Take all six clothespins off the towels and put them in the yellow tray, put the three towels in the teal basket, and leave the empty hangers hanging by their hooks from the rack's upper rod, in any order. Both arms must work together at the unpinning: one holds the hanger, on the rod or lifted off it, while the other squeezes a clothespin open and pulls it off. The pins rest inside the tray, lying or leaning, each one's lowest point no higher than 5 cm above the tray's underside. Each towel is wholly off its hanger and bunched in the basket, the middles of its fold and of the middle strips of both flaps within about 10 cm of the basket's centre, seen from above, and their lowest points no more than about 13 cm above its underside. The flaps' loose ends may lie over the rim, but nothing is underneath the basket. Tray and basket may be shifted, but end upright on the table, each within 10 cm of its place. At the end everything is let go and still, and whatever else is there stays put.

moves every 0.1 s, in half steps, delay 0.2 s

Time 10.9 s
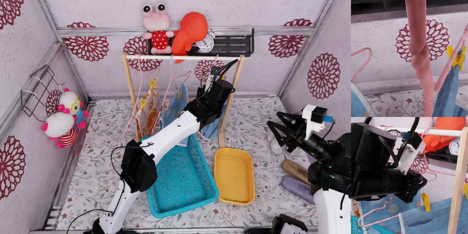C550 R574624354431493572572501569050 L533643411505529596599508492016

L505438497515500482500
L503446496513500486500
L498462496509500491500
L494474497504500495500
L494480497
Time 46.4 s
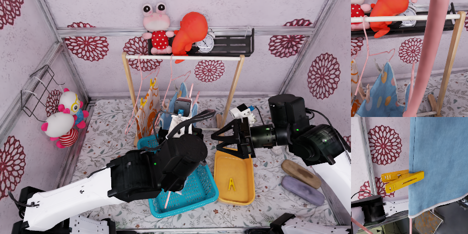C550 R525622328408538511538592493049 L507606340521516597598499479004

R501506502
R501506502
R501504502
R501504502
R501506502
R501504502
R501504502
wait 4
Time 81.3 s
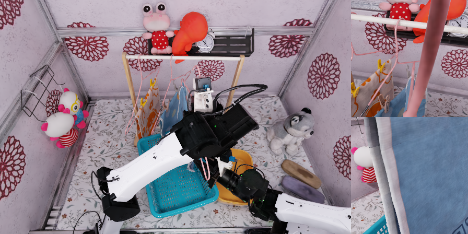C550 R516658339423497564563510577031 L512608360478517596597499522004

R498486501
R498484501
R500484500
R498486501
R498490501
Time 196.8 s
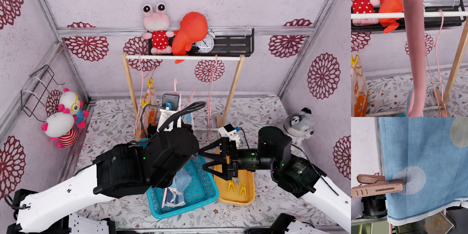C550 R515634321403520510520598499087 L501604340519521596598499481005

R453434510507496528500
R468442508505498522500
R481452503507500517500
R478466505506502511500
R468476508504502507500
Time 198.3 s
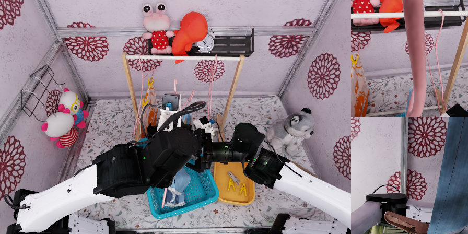C550 R497629325400506505506600503092 L501604340519521596598499481005

R509506500497504495500
R515504498497504495500
R521506497499506494500
R521510497498506492500
R520516498498506492500
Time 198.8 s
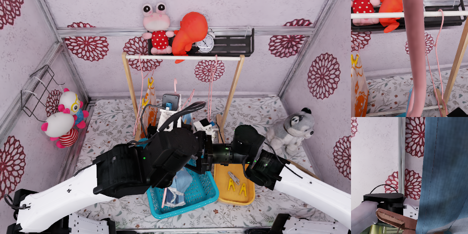C550 R498631324400507505507600502092 L501604340519521596598499481005

R518520504497506490500
R517524506496506489500
R517524506498506488500
R515520503499504489500
R510516501500504491500
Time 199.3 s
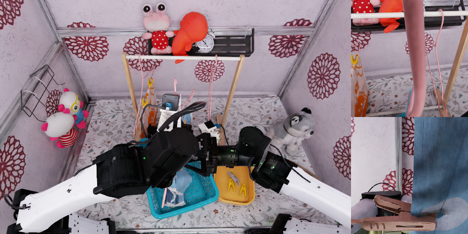C550 R501632323401509506509600501092 L501604340519521596598499481005

R508514502499502494500
R505512504
R505510504
R503508505
R502508504
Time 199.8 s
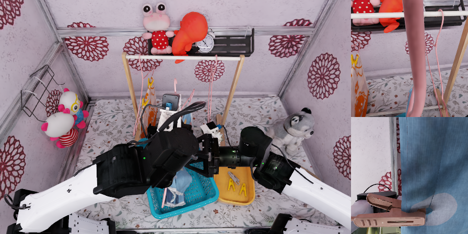C550 R503633323401512507512599500092 L501604340519521596598499481005

R502506504
R501504502
hold
hold
hold
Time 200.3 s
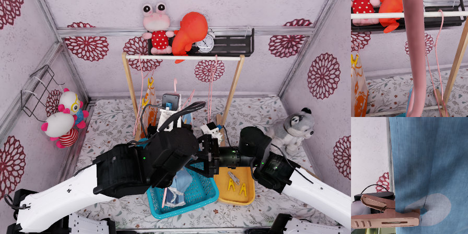C550 R503634323401514507514599500092 L501604340519521596598499481005

hold
R500484500502502504500
R502472499501500506500
R501460497503500510500
R501448497504500511500
R500450496504500511500
R500454496503500510500
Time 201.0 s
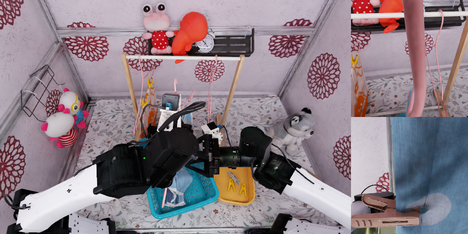C550 R503634323401513507513599501092 L501604340519521596598499481005

R487464501500500509500
R473470506499500507500
R462472510499500507500
R456476511501500506500
R454476507501500506500
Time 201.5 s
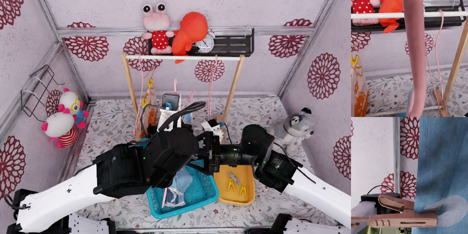C550 R502630324401511508511599502092 L501604340519521596598499481005

R455472509502500508500
R467478507502500508500
R477486504502500508500
R487492501500500509500
R488500500499500507500
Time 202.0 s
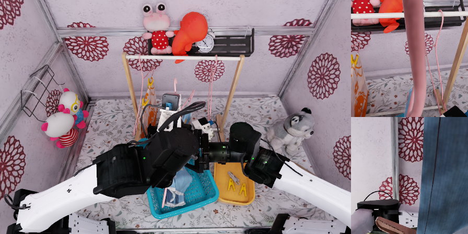C550 R496631326401512508512599501092 L501604340519521596598499481005

R490504499498498505500
R492504498
R502504495
R508504493496498497500
R518506490495498496500
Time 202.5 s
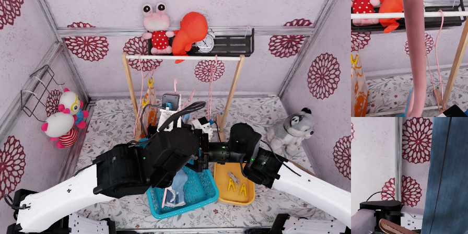C550 R496631326401509509510599503092 L501604340519521596598499481005

R523506487495498496500
R525510488495498496500
R523514487496498493500
R518518490496496493500
R511514491497496495500
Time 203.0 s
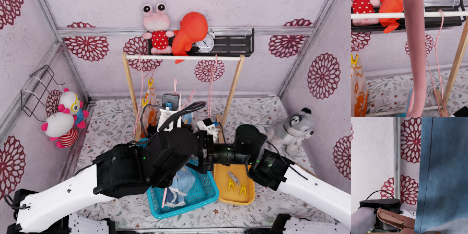C550 R500631325401511510511599502092 L501604340519521596598499481005

R510516492497496495500
R509516491497496495500
R512514489498496496500
R511512491
R507508492
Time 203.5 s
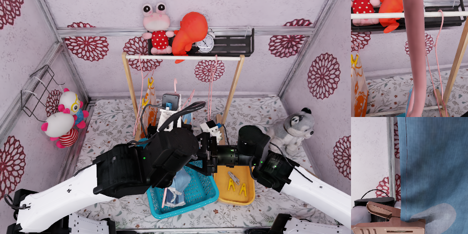C550 R502633324401514510514599501092 L501604340519521596598499481005

R501504493
R499504494
R499504494
R499502494
R498502496
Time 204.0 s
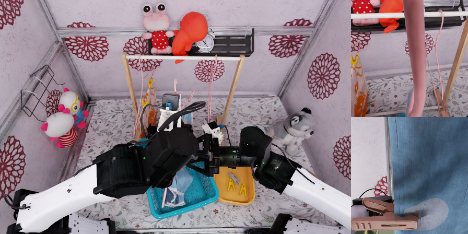C550 R504634324402515510515599500092 L501604340519521596598499481005

hold
hold
hold
hold
hold
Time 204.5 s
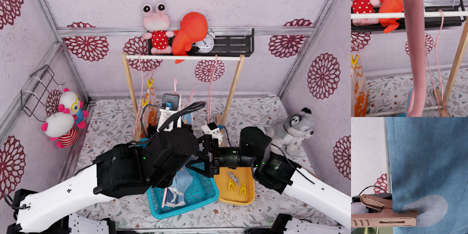C550 R503635323401515508515599500092 L501604340519521596598499481005

R499486503500500504500
R499472503502500508500
R499458503502500512500
R497444504504500516500
R497446504503500514500
R497452504503500514500
R485462506503500510500
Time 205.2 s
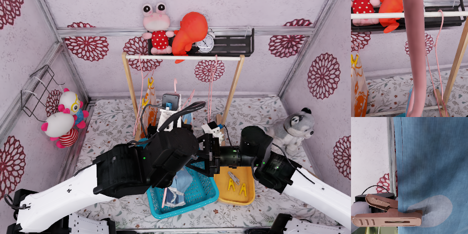C550 R504633323401513508513599501092 L501604340519521596598499481005

R473470508502500508500
R460474511501500506500
R457472510502502508500
R456468508502502508500
R457466510503502510500
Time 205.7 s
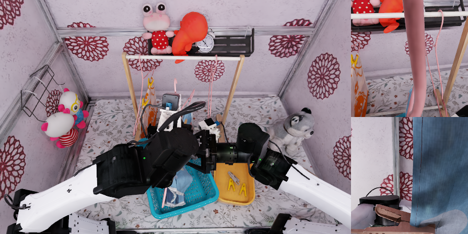C550 R500632325401511507512599501092 L501604340519521596598499481005

R469464510503504510500
R481474506502504508500
R489482506501504506500
R493484504501504506500
R493490504
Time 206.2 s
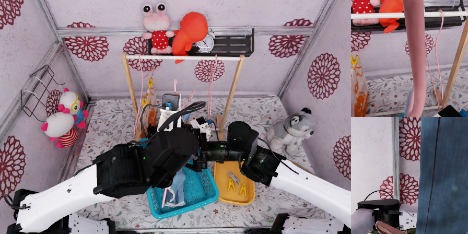C550 R495632326401511506511599501092 L501604340519521596598499481005

R493498504499504503500
R495502503
R495508503499504498500
R496512502
R498512501
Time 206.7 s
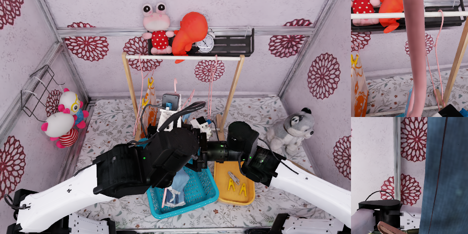C550 R495631326401510507510599502092 L501604340519521596598499481005

R499512503
R500508500
R500504500
R500504500
hold
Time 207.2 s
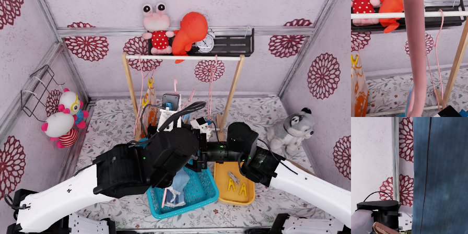C550 R495632327401511507511599502092 L501604340519521596598499481005

hold
R500506500498502496500
R499510498497502495500
R499514498498500492500
R501518497498500492500
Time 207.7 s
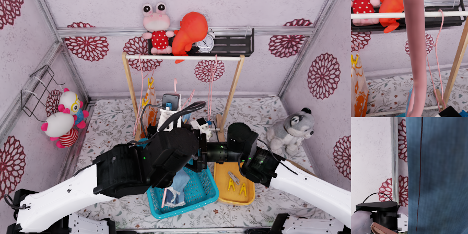C550 R495633327401511508511599501092 L501604340519521596598499481005

R503516496498500492500
R504514495497500495500
R504512495497500495500
R503512496
R501512497
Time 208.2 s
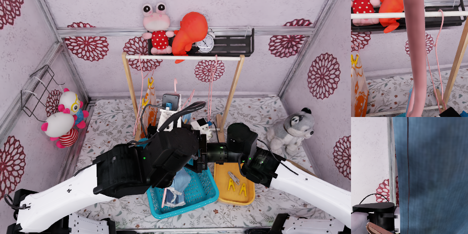C550 R495634327401513509513599501092 L501604340519521596598499481005

R501512497
R501512497
R501510497
R501510497
R501510497
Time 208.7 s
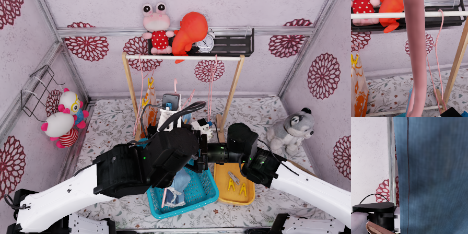C550 R496634327401513509513599501092 L501604340519521596598499481005

R499510498
R499508498
R499508498
R499506498
R499506498
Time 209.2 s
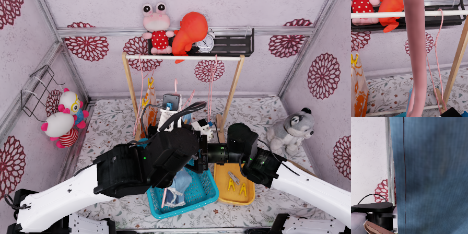C550 R496635327401514509514599501092 L501604340519521596598499481005

R499506498
R499506498
R499506498
R499504498
R500504500
R500504500
hold
R498494501
R498490501
R498490501
R515488498502502504495
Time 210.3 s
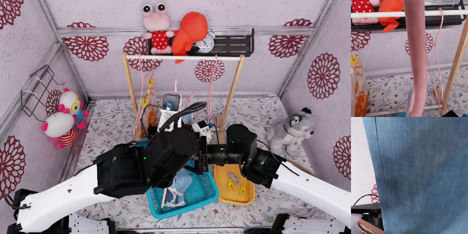C550 R496636326402516509516599499092 L501604340519521596598499481005

R531488494502504504495
R531488494
R536488494502504504488
R533484498502504504489
R534486499503506505494
R530476500506504506500 L497504499
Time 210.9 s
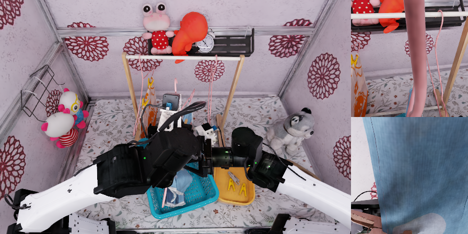C550 R500637324402517509517599499080 L501604340519521596598498481005

R523476501509506511460 L497504499
R518480504510508515460 L496504500
R515486506510510518460 L496504500
R514478508512512521469 L497504499
R511464512514514525479 L497504499
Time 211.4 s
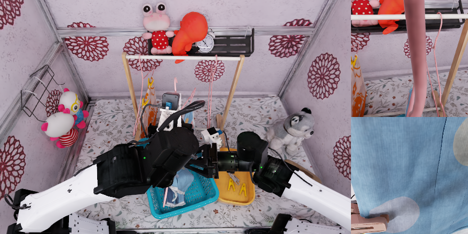C550 R504641323402519511519598497033 L502603340519520596598497481005

R509454511514512525495 L497504499
R505446509514510522500
R504444507512506518500
R505448504510506518500
R505450504509504516500
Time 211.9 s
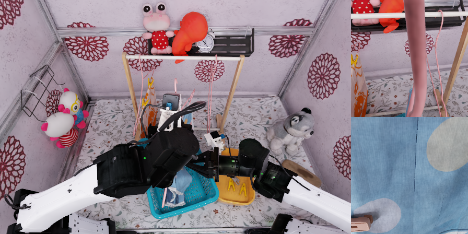C550 R505644324403516516516599498004 L501604340519521596598499481005

R505452504509504516500
R504458503508502514500
R502468504506502511500
R502480504503502505500
R502488504
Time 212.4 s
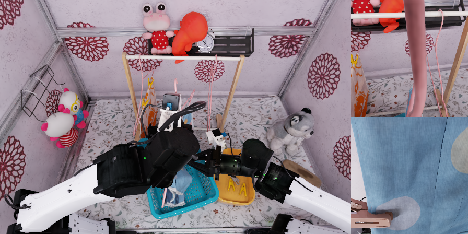C550 R505640324402510518510599501004 L501604340519521596598499481005

R501492502
R501494502
R500494500
hold
hold
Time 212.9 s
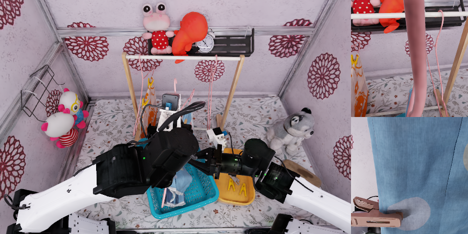C550 R505638324402508518508600502004 L501604340519521596598499481005

hold
R500506500
R500506500
R500506500
R500506500
R500504500
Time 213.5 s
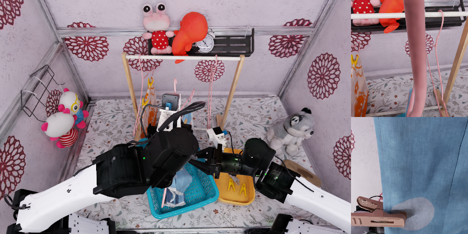C550 R505637324402508518508600502004 L501604340519521596598499481005

hold
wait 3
R487500505
R473500508
R463500511
R457500510
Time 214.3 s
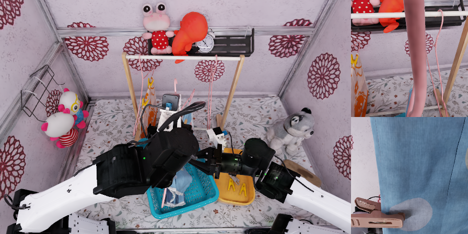C550 R505638325402508519509600501004 L501604340519521596598499481005

R469494506
R475488505505500504500
R478486505506500506500
R481488503504500507500
R480492504
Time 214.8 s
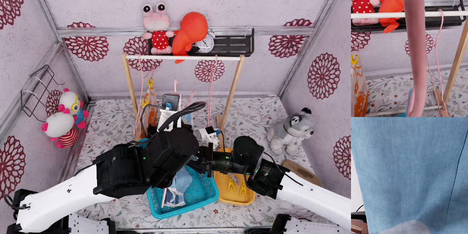C550 R499639326402511519511599500004 L501604340519521596598499481005

R477492504
R477492504
R477490504
R477488504
R479488503
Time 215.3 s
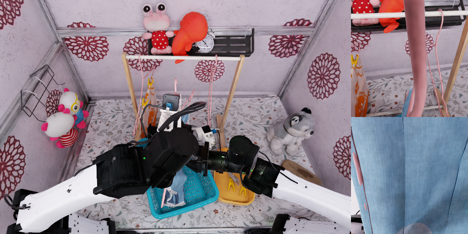C550 R497639327402510519510599501004 L501604340519521596598499481005

R483490502
R488488500
R490488499
R490488499
R490488499
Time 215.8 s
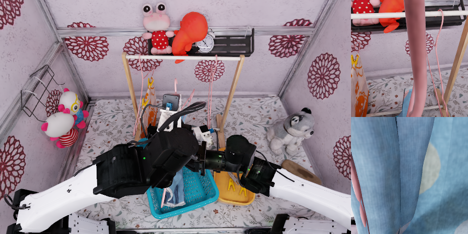C550 R495640328402510519511599501004 L501604340519521596598499481005

R491488500
R495488498
R497488499
R499488498
R499488498
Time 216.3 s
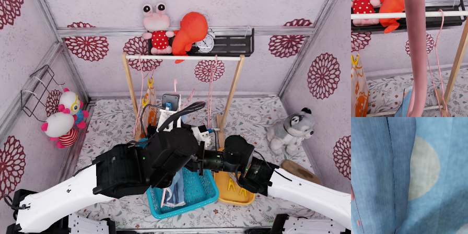C550 R494640328402510519510599501004 L501604340519521596598499481005

R499490498
R499490498
R499490498
R499490498
R499490498
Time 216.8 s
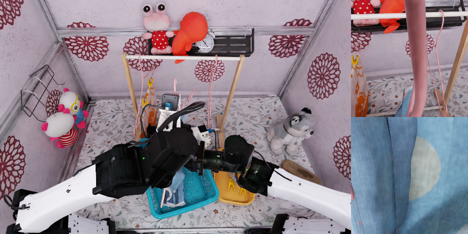C550 R494639328402509519510600501004 L501604340519521596598499481005

R501490497
R501490497
R501492497
R501492497
R502492499
R502492499
R500492500
R500492500
R500492500
R500492500
R500492500
R500494500
R500494500
R500494500
R500494500
R500494500
R514496497
R528496493
R540498489
R551502485 L501504502
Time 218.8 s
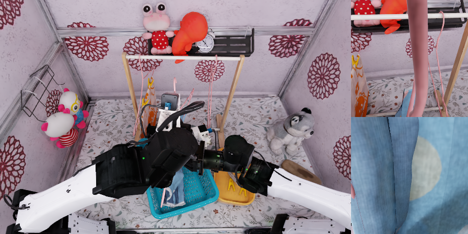C550 R494639328402509519509600501004 L501603340519520596598498481005

R553510480 L500510500498502508496
R553516480498496496500 L500512500499502510496
R556520481497496495500 L497514499498500513496
R555524483496496493500 L496512500499498514496
R548544487493498488500 L494506501500498509496
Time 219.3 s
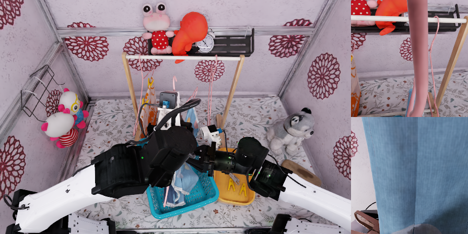C550 R502634325402504520505600504003 L502603340521520596598494480005

R525588500482498476500 L488488500
R514616508475500468500 L486476499507498492496
R511624512474500466500 L486474499506498490496
R515620510474502466500 L488474500506498490496
R518616508474502466500 L491478500504496491496
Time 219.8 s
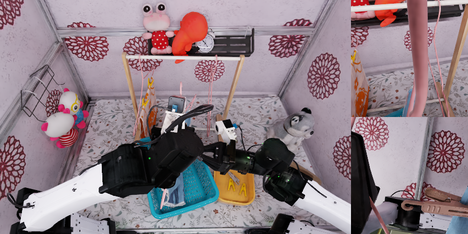C550 R509623322402491518494599513003 L502607340520524595598503479005

R516616509473502467500 L496486502503496494496
R516622512472502465500 L498490501502498495496
R509626513471502464500 L499492503
R503626514471502464500 L500494500
R499624514471502464500 L500496500
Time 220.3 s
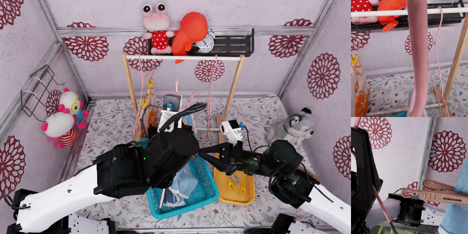C550 R513622321402490518493599515003 L501605340520522596598500480005

R498624517472502465500
R498622517472502465500
R498620517472502465500
R499608514474502469500
R498584508477502474500
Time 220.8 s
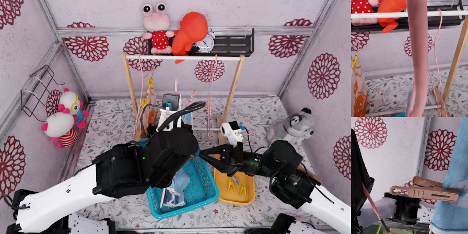C550 R514625321402494518496599513003 L501604340520521596598499480005

R500562504482500480500
R499542503486500487500
R501528502491500491500
R500518500494500494500
R500508500
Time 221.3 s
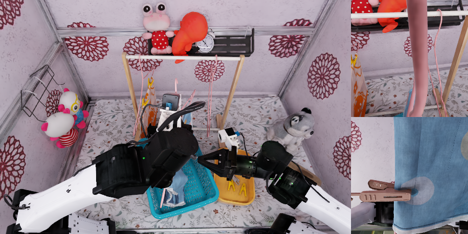C550 R514636322402506518506600504003 L501604340520521596598499480005

hold
hold
R500494500
R500494500
R500494500
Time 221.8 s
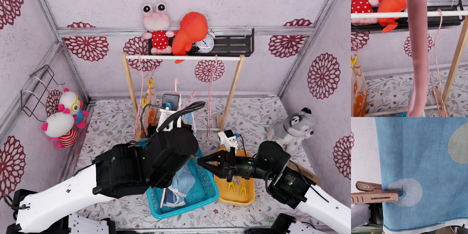C550 R514638322402509518509600502003 L501604340520521596598499480005

R500494500
R500494500
R500494500
R500494500
R500494500
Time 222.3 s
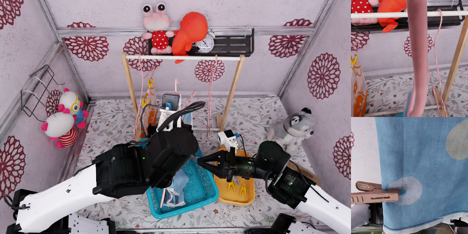C550 R514638322402509518509600502003 L501604340520521596598499480005

R500494500
R500494500
R500496500
R500496500
R500494500
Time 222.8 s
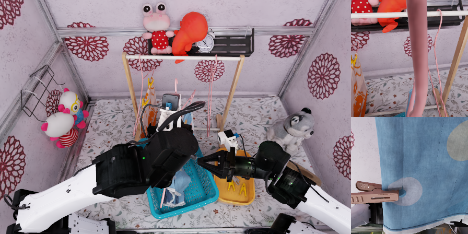C550 R514638322402509518509600502003 L501604340520521596598499480005

R500496500
R500496500
R500496500
R500496500
R500496500
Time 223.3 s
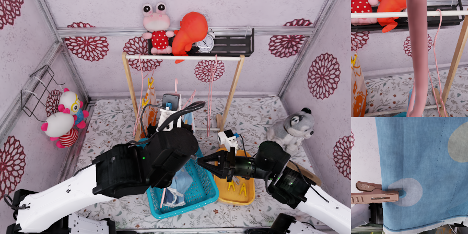C550 R514638322402509518509600502003 L501604340520521596598499480005

R500496500
hold
hold
hold
hold
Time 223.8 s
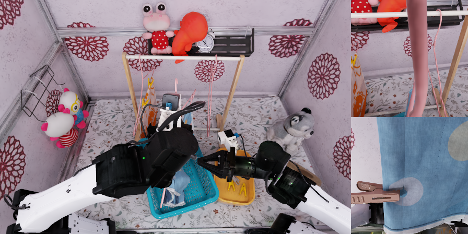C550 R514638322402508518509600502003 L501604340520521596598499480005

hold
hold
hold
hold
hold
